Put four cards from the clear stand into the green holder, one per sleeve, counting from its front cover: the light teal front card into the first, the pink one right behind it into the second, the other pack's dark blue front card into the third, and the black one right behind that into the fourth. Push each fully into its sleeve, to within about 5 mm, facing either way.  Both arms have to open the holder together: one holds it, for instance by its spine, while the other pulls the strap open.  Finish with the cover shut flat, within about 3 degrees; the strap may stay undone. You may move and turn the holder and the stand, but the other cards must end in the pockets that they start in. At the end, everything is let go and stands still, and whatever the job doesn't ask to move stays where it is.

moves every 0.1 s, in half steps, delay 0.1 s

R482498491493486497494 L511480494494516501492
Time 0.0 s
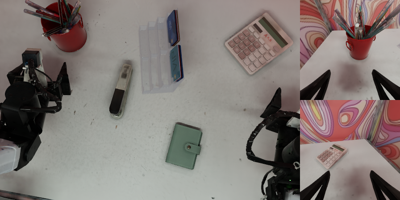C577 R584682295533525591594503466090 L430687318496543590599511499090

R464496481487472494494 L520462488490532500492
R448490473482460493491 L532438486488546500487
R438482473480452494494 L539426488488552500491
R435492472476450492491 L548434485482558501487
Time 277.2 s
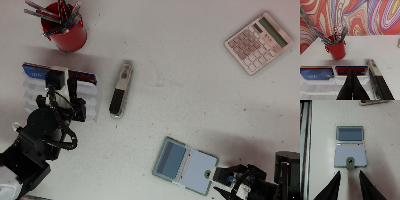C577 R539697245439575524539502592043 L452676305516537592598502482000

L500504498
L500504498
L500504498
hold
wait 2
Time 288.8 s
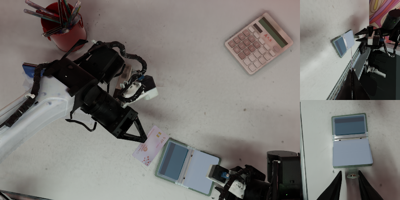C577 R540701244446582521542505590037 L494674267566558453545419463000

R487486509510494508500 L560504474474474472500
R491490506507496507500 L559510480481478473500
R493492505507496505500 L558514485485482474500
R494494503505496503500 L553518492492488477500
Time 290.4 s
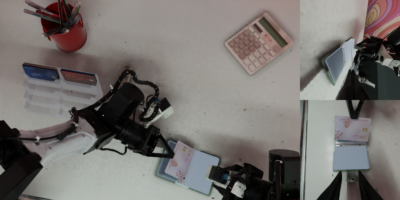C577 R538699246441578523538502592037 L510693260581541458539409486000

L500502492
L500500492
L500502492
L500502490
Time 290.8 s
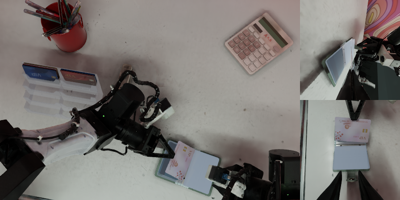C577 R538699246441578523538502592037 L510693260581541459538409486000

L500502490
L500498492
L501496496
L500496498
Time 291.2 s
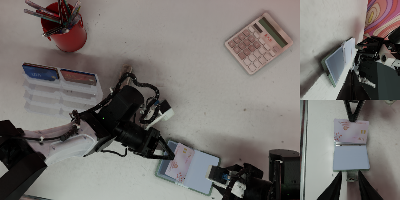C577 R538699246441578523538502592037 L510694259582540458537408485000

hold
hold
hold
hold
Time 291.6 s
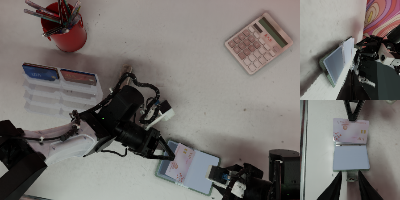C577 R538699246441578523538502592037 L510693259582539458537408486000

hold
R502510502 L504502499
R504516501500498500500 L506502499
R507522503 L509504496500498502500
R505524503 L512504498
R505516505502496502500 L510504500
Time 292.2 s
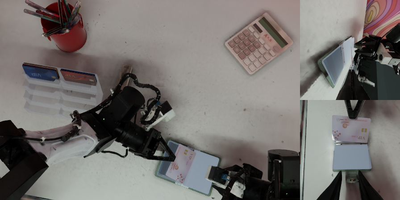C577 R539702245441578521538503593037 L511693258581539457537408486000

R502514508 L511506502502494502500
R499514506 L515506501502492502500
R497514505 L516508501504492501500
R496510503 L514508508505492503500
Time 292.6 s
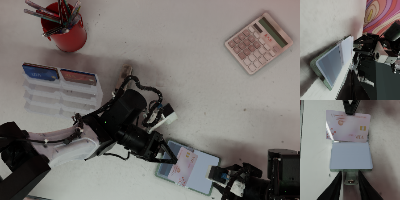C577 R539704246442579521537503593037 L512693257582538456536408487000

R497504505 L509506515507492503500
R497500505501498504488 L507506515505492503500
R496500503501498504488 L505506515507494503500
R496500503501498504493 L505506513507494503500
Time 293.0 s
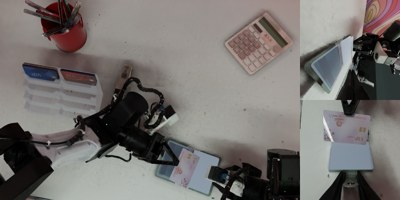C577 R539705246442578521537502593029 L513694256582538457536408488000

R496500503 L504504511504494501500
L504502509
L503500506
R500498502500500502487
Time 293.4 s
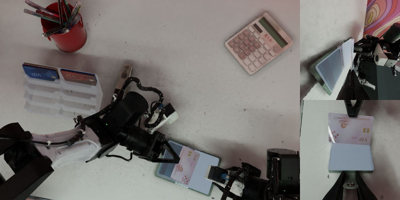C577 R539705246441578521536502593026 L513694258583540460537408487000

R500500500500500500487
R500500500500500500492
R500500500500500500492
R500500500500500500492
R500500500500500500480
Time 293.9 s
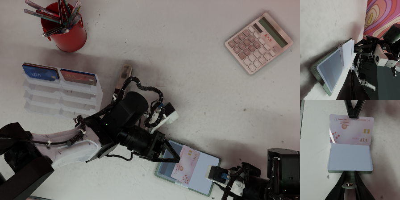C577 R539705246440577521536502593021 L513694258583540460538408486000

hold
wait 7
L500506500500504500500
L500512500
L502514500500506500500
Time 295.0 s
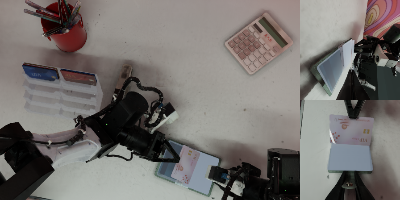C577 R539705246440577521536502593021 L513695258582540460538409487000

L502508502502506498500
L505502503502506498500
L504502501502506498500
hold
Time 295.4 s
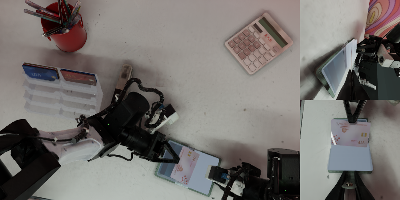C577 R539705246440577521536502593021 L513697258582540459538409486000

hold
hold
hold
hold
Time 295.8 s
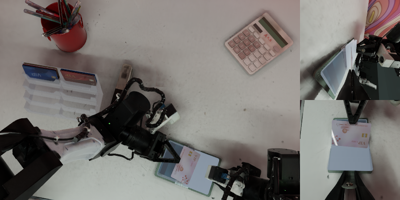C577 R539705246440577521536502593021 L514697258582540458537408485000

hold
hold
hold
hold
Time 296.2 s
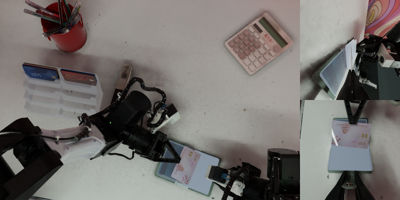C577 R539705246440577521536502593021 L514697258581540458537408485000

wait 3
L498502500
L498504500
L500504500
L500504500
L500504500
L498504502
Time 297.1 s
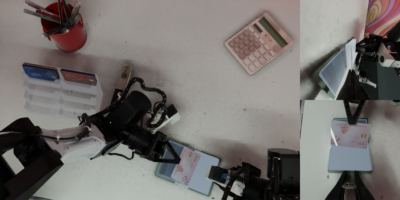C577 R539705246440577521536502593021 L514697257581539457537408485000

L498504502
L500504502
L500504502
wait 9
L496496503
L495488505
L489488508
L486488511
L484488513
L486490511
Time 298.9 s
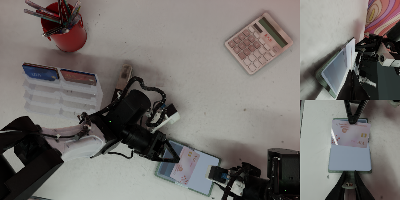C577 R539705246440577521536502593021 L513697258581539456536408485000

L487494509
L491494506
L493494503
L493494503
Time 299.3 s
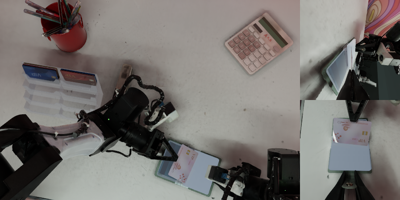C577 R539705246440577521536502593021 L512697259581539456536408484000

L493494503
L493494503
L493492503
L494492503
L502484500
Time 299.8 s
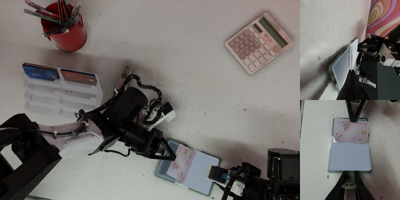C577 R539705246440577521536502593021 L511699259580541457539409487000

L504482499503502493500
L506482499505502493500
L504484499503502493500
L504488499
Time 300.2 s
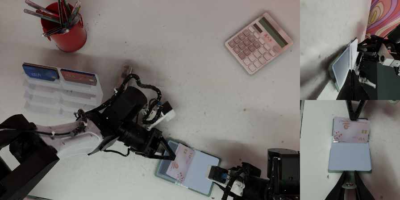C577 R539705246440577521536502593021 L511697260581541458539409486000

L504494497
L504496497
L502496498
L502496498
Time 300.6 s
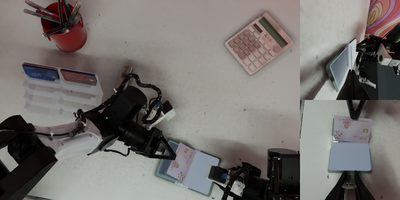C577 R539705246440577521536502593021 L511697260581541458538409486000

hold
L501498496
hold
hold
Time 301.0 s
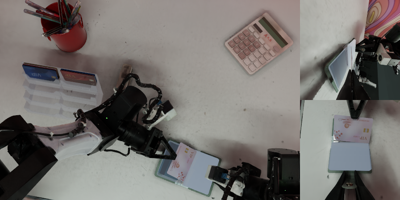C577 R539705246440577521536502593021 L511696260581540458537408485000

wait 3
L500504500
L500506500
L500508500
L500512500
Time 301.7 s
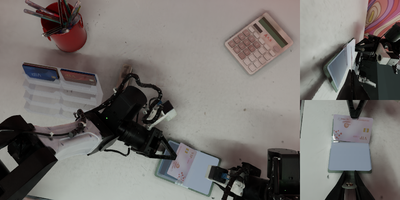C577 R539705246440577521536502593021 L511696260581539457537408485000

L500512500
L498512500
L498512498
L498514498
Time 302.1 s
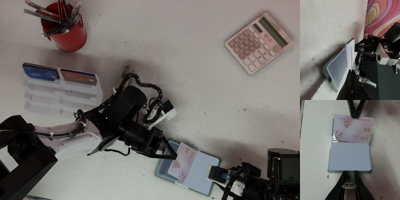C577 R539705246440577521536502593021 L512696260582539458536408485000

L498514498
L498512498
L498512498
L500510498
L500508498
L500504500
hold
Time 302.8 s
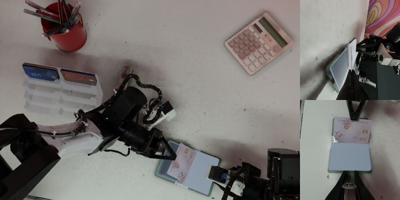C577 R539705246440577521536502593021 L511698260581540457537408486000

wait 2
L504500499
L506500499
L506500499
L504500501
L504498501
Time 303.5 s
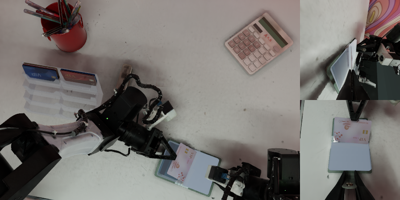C577 R539705246440577521536502593021 L511698260581539457537408486000

hold
hold
hold
hold
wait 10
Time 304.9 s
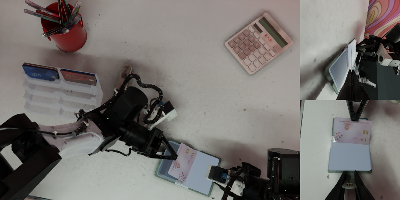C577 R539705246440577521536502593021 L512697260581539457537408486000

L500502500
L500502498
hold
hold
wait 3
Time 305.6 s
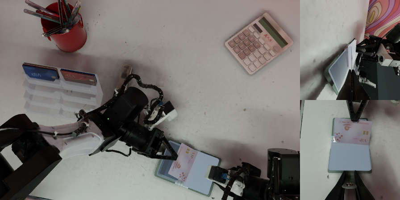C577 R539705246440577521536502593021 L512697260581540457537408486000

hold
L498502498
L497504496
L497502496
L497504496
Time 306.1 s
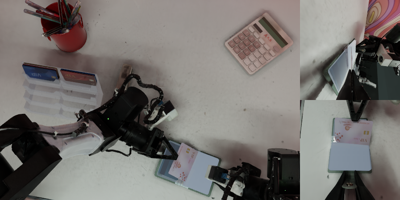C577 R539705246440577521536502593021 L512697260582539458537408485000

L497502496
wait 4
L502500500
L504500499
hold
hold
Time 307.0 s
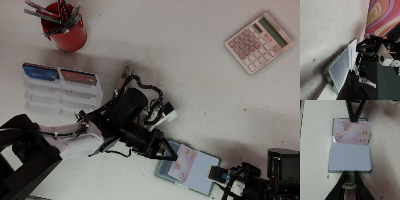C577 R539705246440577521536502593021 L512698259581540457537408486000

hold
hold
L500498502
hold
hold
hold
hold
hold
L502498502
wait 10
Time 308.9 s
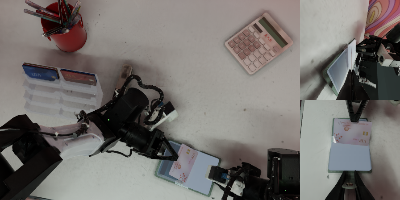C577 R539705246440577521536502593021 L513697259581540457537408486000

hold
hold
L500500498
hold
hold
hold
hold
hold
L502500498
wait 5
L502500500
hold
hold
hold
hold
L502496498
L504492497
L506486497
L509482496
L511478496
L515472493
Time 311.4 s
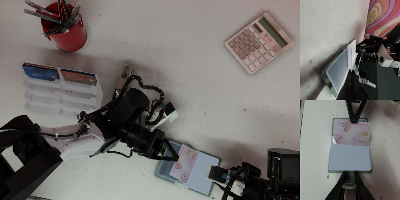C577 R539705246440577521536502593021 L513697259581540458538408486000

L517468493501502496500
L521464492499502494500
L519466492499502494500
L517468495501504494500
